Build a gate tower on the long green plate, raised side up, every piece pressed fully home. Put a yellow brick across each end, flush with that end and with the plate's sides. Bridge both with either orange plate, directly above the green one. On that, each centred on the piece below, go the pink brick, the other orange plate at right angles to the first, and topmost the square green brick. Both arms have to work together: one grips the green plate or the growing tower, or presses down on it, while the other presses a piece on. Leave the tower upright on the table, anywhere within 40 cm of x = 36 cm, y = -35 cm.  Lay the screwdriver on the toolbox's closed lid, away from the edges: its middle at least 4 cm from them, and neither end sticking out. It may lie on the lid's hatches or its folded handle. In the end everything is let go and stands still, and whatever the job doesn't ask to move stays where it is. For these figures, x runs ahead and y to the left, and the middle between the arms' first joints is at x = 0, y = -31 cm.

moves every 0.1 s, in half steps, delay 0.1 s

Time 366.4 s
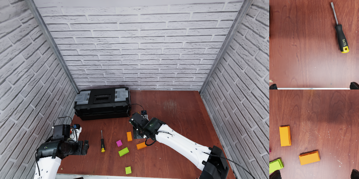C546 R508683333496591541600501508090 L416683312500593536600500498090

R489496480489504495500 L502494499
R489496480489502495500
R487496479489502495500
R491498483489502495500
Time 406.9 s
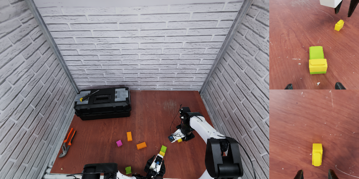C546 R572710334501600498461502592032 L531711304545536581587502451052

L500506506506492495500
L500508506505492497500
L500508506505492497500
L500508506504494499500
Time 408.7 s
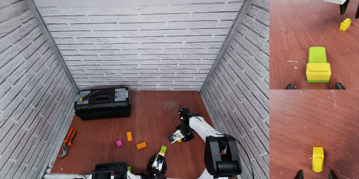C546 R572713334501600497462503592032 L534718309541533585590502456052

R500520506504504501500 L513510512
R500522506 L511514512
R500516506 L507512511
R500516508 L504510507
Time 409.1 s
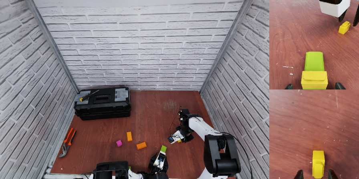C546 R572716334501600497462503593032 L536718311542533585590501456052

R500516506 L503508503
R499520504 L503508503
R499518504 L503508503
R498512506 L503508503
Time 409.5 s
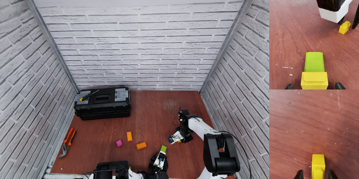C546 R572718334501600497462503593032 L536718311542533585590501455052

R500506508 L503508503
R500504506 L501506502
R499502504
R499502504
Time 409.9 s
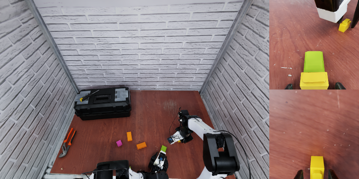C546 R572719335501600498462502593032 L537719311543534584589502454052

hold
hold
hold
R500500500500502500468 L500500500500498500460
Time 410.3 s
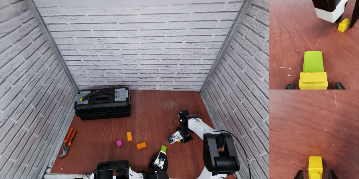C546 R572719335501600499464501593032 L537719311543535583589502454052

R501500498500500500468 L500500500500498500460
R501500498500500500487 L500500500500498500466
R501500498500500500487 L498500501500498500470
R500500500500500500487 L496502499500498500470
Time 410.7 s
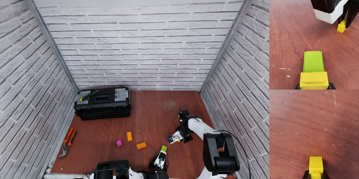C546 R572720335500600499464501593014 L537719311543534583589501454031

L496502499500498500470
R499482504 L496504501
R500464508 L496506499
R483442501500514500490 L496504499
R466422494500528500490 L498502499
R468436488500526500490
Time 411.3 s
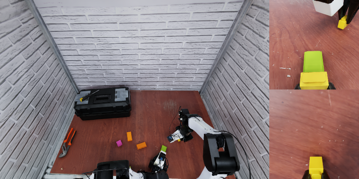C546 R572716336500600498468502595014 L537719311543534584589502454031

R456444480502534501490 L498504501
R449456476502542501490
R439462473502552499490
R435466472502556499490
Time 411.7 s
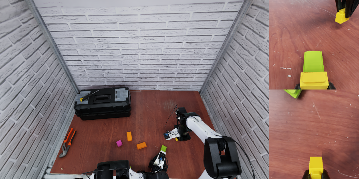C546 R564710333500600498487502599014 L537719311542534584589501455031

R438472469502560499490
R441476467500562500490
R443480468501564498490
R442482470502562499490
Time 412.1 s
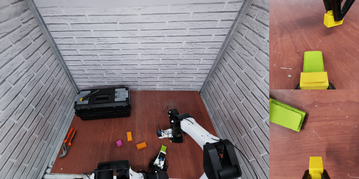C546 R555708330500600497510503599015 L537719311542534584589501455031

R459484477504548499490
R468492482504542499490
R474498488504536499490
R472504489504530499490
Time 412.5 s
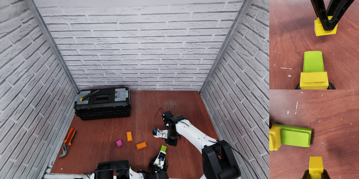C546 R549709326501600496533503594015 L537719311542534584589501455031

R471504493506524500490
R475502499508520500490
R480502504508512502490
R484504505508508502490
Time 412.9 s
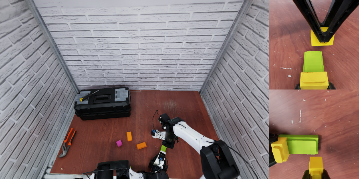C546 R546711323501600495544504590015 L537719311542534584589501455031

R484506505508502502490
R482510503506500502490
R482508505506498502490
R485502508506498502490
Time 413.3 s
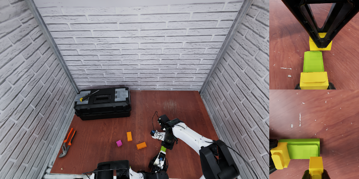C546 R545713323501600496547503588015 L537719311542534584589501455031

R488500507
R490500505
R491500503
R491498503
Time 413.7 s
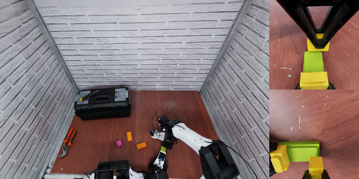C546 R544713323501600497547502588015 L537719311542534584589501455030

R493498504
R495498503
R497498503
hold
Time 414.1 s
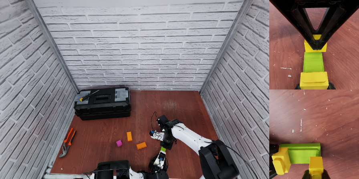C546 R543713323500600498546502589015 L537719311542534584589501455030

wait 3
R499504502
R497510503502496499490
R497514503
R498518499501494498490
R501520498499494498490
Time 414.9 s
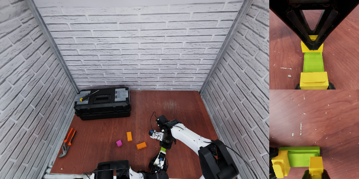C546 R542713324500600499545501589015 L537719311542534584589501455030

R502516499498494499490
R502512499498494499490
R503508497
R504508495
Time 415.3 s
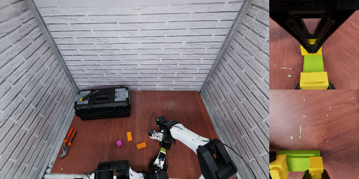C546 R542715324500600499544501590015 L537719311542534584589501455030

R504506495
R504506495
R503504497
R503504497
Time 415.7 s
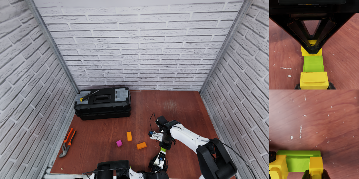C546 R542715324500600499543501590015 L537719311542534584589501455030

hold
hold
hold
hold
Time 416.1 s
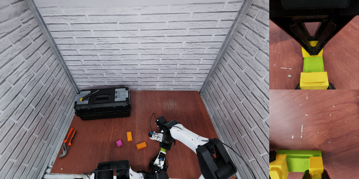C546 R542716324500600499542501591015 L537719311542534584589501455030

R503502497
R504504495
R504508493
R505514489
R507518483
R507522483
R507528485
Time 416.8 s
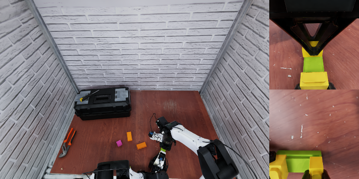C546 R542716324499600501542499591015 L537719311542534584589501455030

R507528485495500496490
R507528483493500496490
R510526482493500496490
R510528482491502495490
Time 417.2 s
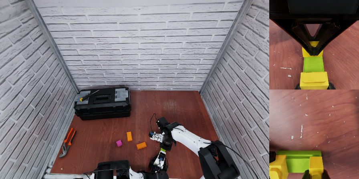C546 R542716324499600502542499591015 L537719311542534584589501455030

R505518489491502495490
R502506499491502495490
R502508499491502495490
R502508501493502496490
R501508498
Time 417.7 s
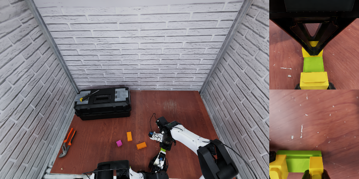C546 R542716324500600500542500591015 L537719311542534584589501455030

R500508500
R500508500
R502508501
R502508501
R502508501
R500508500
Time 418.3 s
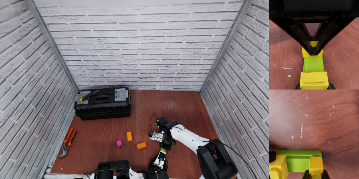C546 R542716324500600500542500591015 L537719311542534584589501455030

R500508500
R500508500
R502508501
R502508501
R500496500
R498486499
R500482500
R502478499
R499478502
